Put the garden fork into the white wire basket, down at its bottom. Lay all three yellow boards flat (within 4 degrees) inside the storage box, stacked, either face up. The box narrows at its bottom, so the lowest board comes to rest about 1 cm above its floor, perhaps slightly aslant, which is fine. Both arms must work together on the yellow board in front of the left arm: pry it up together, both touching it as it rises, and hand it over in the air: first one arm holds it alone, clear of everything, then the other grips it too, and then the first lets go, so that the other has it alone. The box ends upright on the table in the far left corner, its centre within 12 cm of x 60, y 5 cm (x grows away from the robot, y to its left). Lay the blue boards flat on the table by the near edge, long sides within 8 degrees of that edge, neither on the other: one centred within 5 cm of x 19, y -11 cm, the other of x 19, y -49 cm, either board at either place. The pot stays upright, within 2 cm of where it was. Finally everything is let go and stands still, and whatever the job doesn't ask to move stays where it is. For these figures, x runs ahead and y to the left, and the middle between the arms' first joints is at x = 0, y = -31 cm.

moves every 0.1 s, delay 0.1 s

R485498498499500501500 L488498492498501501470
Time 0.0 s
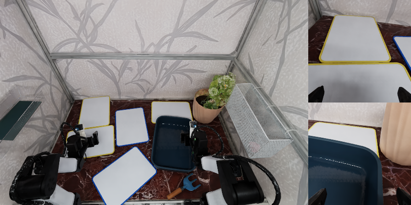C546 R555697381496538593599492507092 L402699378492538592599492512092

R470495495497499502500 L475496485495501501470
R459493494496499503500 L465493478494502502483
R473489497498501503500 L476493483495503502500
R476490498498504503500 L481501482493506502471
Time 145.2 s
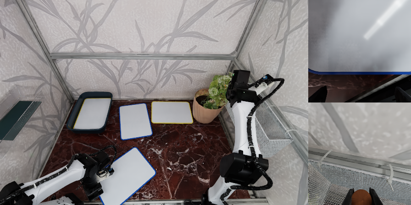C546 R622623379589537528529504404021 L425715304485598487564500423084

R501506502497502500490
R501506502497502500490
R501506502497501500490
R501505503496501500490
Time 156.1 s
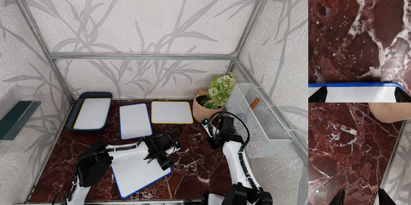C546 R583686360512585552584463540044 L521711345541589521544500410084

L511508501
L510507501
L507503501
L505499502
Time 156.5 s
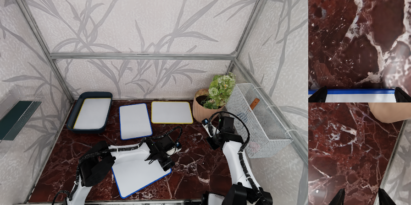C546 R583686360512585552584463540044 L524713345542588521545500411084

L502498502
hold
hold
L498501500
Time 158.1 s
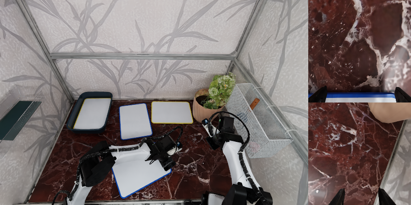C546 R583686360512585552584463540044 L524713345543588521545500411084

L501508501
L502515502
L502519502
L502519501
L502515501
L501513500
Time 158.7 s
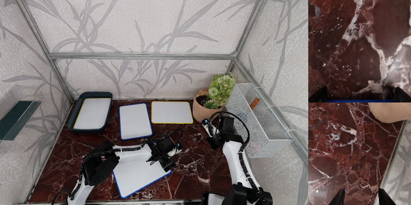C546 R583686360512585552584463540044 L525718345542588521545500411084

L500510500
L499510499
L497510498
L497510497
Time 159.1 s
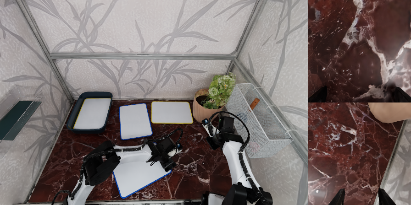C546 R583686360512585552584463540044 L526718346543587522545500411084

L490510492499501502500
L484511487499503503500
L478511482498504504500
L472511479497505506500
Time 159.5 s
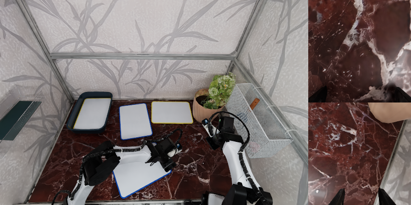C546 R583686360512585552584463540044 L526718346547585524545501411084

L467512475496506508500
L465512472496507509500
L462512470496509510500
L461512469496510511500
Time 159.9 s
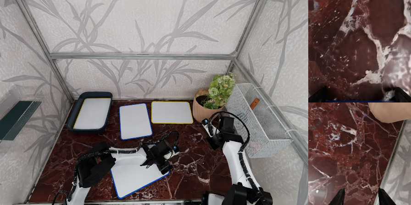C546 R583686360512585552584463540044 L521718342547585523542501409084

L458513467495511512500
L457513466495512512500
L454513465495513513500
L453513465495513513500
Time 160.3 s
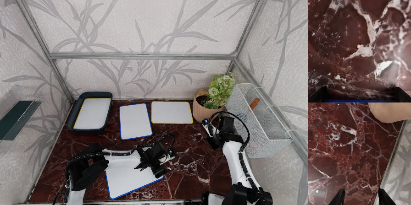C546 R583686360512585552584463540044 L514718337546587519536502407084

L452513465495513513500
L451513466495513513500
L450514467495513514500
L449514468495513514500
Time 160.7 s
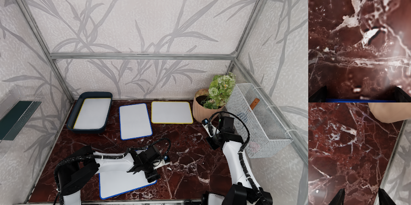C546 R583686360512585552584463540044 L505718330544589514526503403084

L447514468495513514500
L445514468495512514500
L445514469495512514500
L445514471495512515500
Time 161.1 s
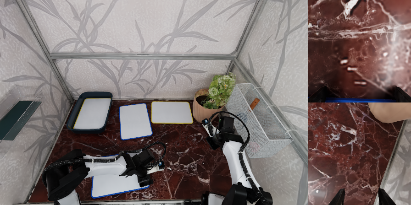C546 R583686360512585552584463540044 L496718323542590510516504401084

L446514475495511514500
L446514477495509514500
L446514480495507514500
L447514482496505514500
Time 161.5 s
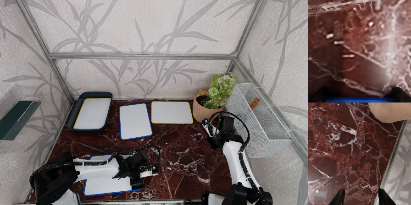C546 R583686360512585552584463540044 L489718320540591507509504400084

L447514483496505514500
L447514484496504514500
L452514485496504514500
L457514485496503513500
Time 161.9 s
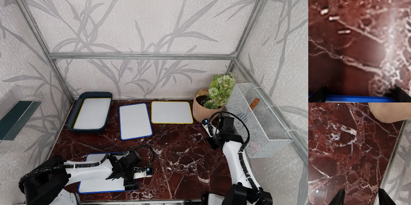C546 R583686360512585552584463540044 L480718319538592506506504400084

L467507485496503513500
L474501486495502512500
L482490487495502511500
L492480488496501509500
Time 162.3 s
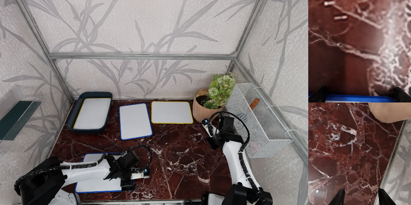C546 R583686360512585552584463540044 L476718317531595505505503400084

L496480492497501506500
L500484495
L496491496
L496493496
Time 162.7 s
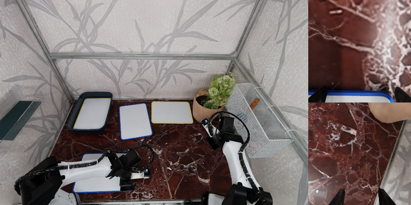C546 R583686360512585552584463540044 L475715316526597502503501400084

L499493497
L500492498
L502492499
L503493500
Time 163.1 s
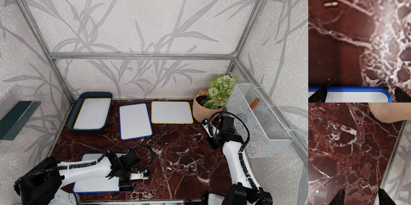C546 R583686360512585552584463540044 L474714315525597501504500400084

L503495500
L501498499
L500500499
hold
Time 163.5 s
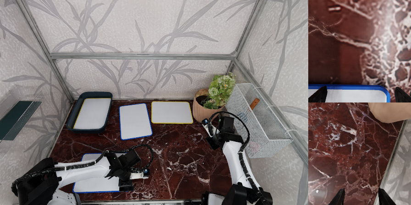C546 R583686360512585552584463540044 L475713316526597502504501400084

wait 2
L499497514502495498500
L496494529504491496500
L495490541506487495500
L496489550508485493500
L498489552510485493500
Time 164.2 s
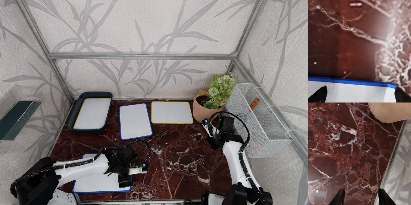C546 R583686360512585552584463540044 L473711324528596507515503401084

L497490553510485493500
L498494538508489496500
L498496540508489496500
L497499542507488496500
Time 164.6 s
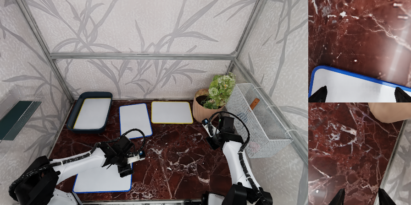C546 R583686360512585552584463540044 L472708336533593518528509404084

L494500552508485495500
L497501542507488496500
L498500542507489496500
L498499545507488496500
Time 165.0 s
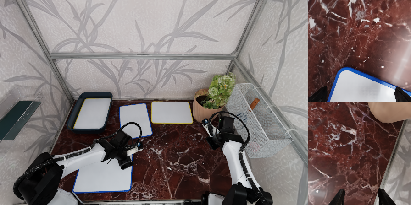C546 R583686360512585552584463540044 L470708346533591526539512409084

L495499554508485495500
L495500543507488496500
L495500542508488496500
L495500545508487496500
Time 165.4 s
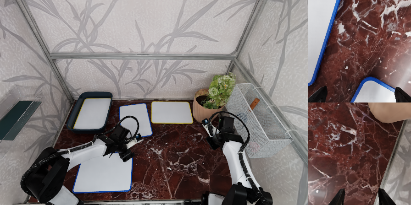C546 R583686360512585552584463540044 L468707358534587535550515415084

L493500554509484495500
L494500544508487496500
L494500544508487496500
L494500546508486495500
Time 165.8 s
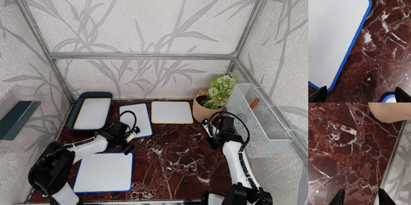C546 R583686360512585552584463540044 L466707368532584543560517422084

L492500555509484494500
L492500544508487496500
L492500544508486496500
L493499547509485495500
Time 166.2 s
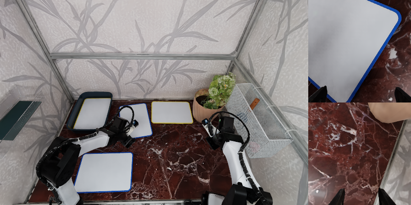C546 R583686360512585552584463540044 L465707380530580551570518430084

L491500555509483494500
L490502544508486496500
L489501544508486496500
L489501546508485496500
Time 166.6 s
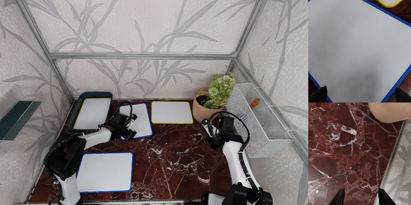C546 R583686360512585552584463540044 L464707392527576559579518441084

L488501555509483495500
L488502543508486496500
L487502542508486496500
L488502545508485496500
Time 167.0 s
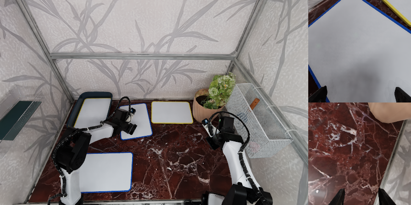C546 R583686360512585552584463540044 L462707403523571566586517452084

L487502555509482495500
L487503543508485496500
L484505540507485496500
L484505543508484496500
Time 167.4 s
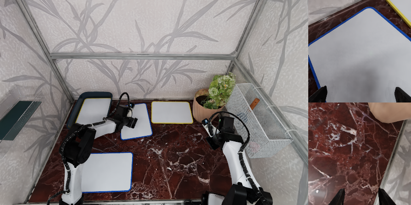C546 R583686360512585552584463540044 L461706415517567573592515464084

L484505553509482495500
L484506541507485496500
L483507539507485496500
L483507541507484496500
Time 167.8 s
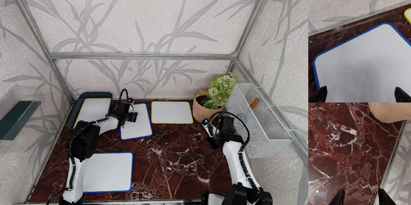C546 R583686360512585552584463540044 L459706427511562578596512476084

L483507551509482495500
L483510537506485497500
L480514535505484497500
L479515537505483497500
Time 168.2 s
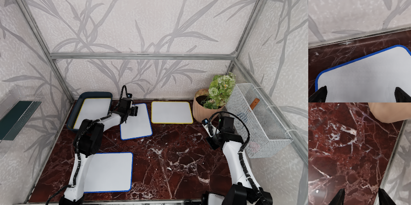C546 R583686360512585552584463540044 L457706439505555583599509489084

L480515544506482496500
L480519533504485498500
L479522525502486499500
L480523521501487499500
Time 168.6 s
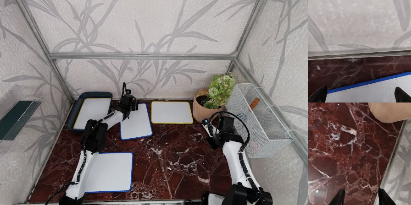C546 R583686360512585552584463540044 L456706450497550587600504501084

L481521521501488499500
L481522518501489499500
L481523515500490500500
L481522512500491501500
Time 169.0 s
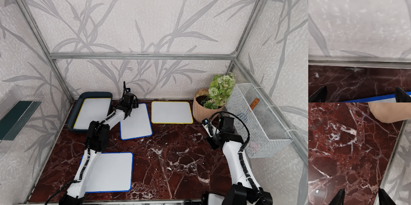C546 R583686360512585552584463540044 L455706456493547588600500508084

L482522511499491501500
L483522510499492501500
L483522510500492501500
L483523509499492501500
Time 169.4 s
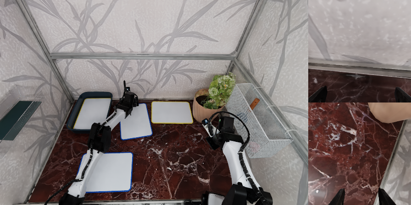C546 R583686360512585552584463540044 L455706459490545589599499512084

L483524506498493502500
L483523503498494502500
L483523500497495503500
L484522500498495502500
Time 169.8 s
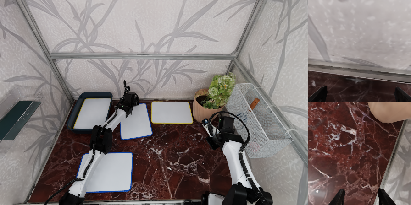C546 R583686360512585552584463540044 L454707461488545588599498514084

L484521500498495502500
L484521501498496502500
L486518501499496502500
L491515501499497502500
